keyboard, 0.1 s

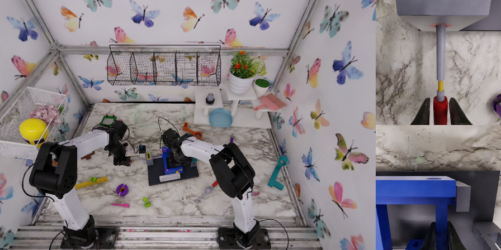R -32 831 449, -5 97 24, 98 1 19, 12. L -287 831 445, 16 99 3, 20 0 -98, 27. Camera 881, 1 77 63, 100 -1 0

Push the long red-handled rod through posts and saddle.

R> x12 L> r5 w2 x1
